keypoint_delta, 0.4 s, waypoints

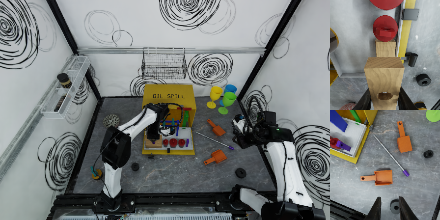R 372 672 367, -17 89 43, 93 0 37, 28. L -60 782 436, -10 99 0, 1 0 -100, 36. Camera 901, 1 77 64, 100 -1 0

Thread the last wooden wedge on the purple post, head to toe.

R501500500494500497502500502 L502506498492498513493498489
